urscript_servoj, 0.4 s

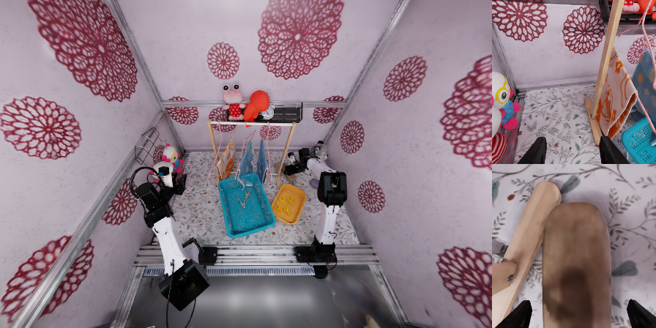R joints -1 127 97 -39 -14 -18, 508 -266 50, 36 24 -90, 37 -92 -10, 82. L joints 37 51 43 -9 48 11, 298 377 300, 96 -20 -19, -20 -98 2, 49. Camera -112 56 891, 63 0 -77, 0 -100 0
servoj([-0.0145, 2.2084, 1.6951, -0.6843, -0.2470, -0.3107]) # right
rq_move(31) # right
servoj([0.6511, 0.8923, 0.7499, -0.1561, 0.8369, 0.1913]) # left
rq_move(122) # left

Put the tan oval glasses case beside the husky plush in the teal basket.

servoj([-0.0131, 2.2531, 1.6763, -0.6608, -0.2498, -0.3180]) # right
rq_move(45) # right
rq_move(119) # left
